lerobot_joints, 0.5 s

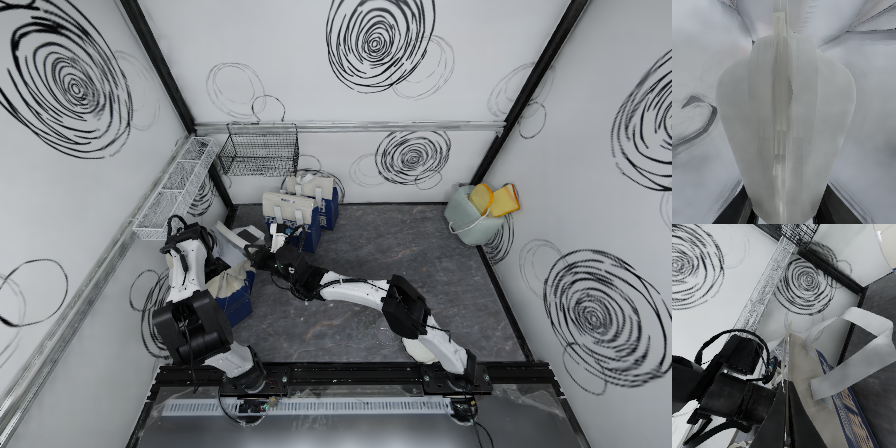R joints 65 136 113 22 7 62, 310 326 273, 52 85 -1, 40 -26 -88, 3. L joints 26 89 77 -78 -4 -29, 237 435 160, -4 6 -100, 81 -58 -7, 40. Camera -121 60 900, 64 0 -77, -1 -100 0
{"right_j1.pos": 64.8, "right_j2.pos": 135.7, "right_j3.pos": 113.4, "right_j4.pos": 22.4, "right_j5.pos": 7.5, "right_j6.pos": 62.2, "right_grip.pos": 3, "left_j1.pos": 26.3, "left_j2.pos": 89.3, "left_j3.pos": 77.0, "left_j4.pos": -77.9, "left_j5.pos": -4.0, "left_j6.pos": -28.5, "left_grip.pos": 44}

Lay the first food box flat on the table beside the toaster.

{"right_j1.pos": 64.8, "right_j2.pos": 135.2, "right_j3.pos": 115.4, "right_j4.pos": 20.3, "right_j5.pos": 7.2, "right_j6.pos": 62.3, "right_grip.pos": 0, "left_j1.pos": 21.7, "left_j2.pos": 82.6, "left_j3.pos": 83.9, "left_j4.pos": -84.4, "left_j5.pos": -7.4, "left_j6.pos": -39.3, "left_grip.pos": 36}
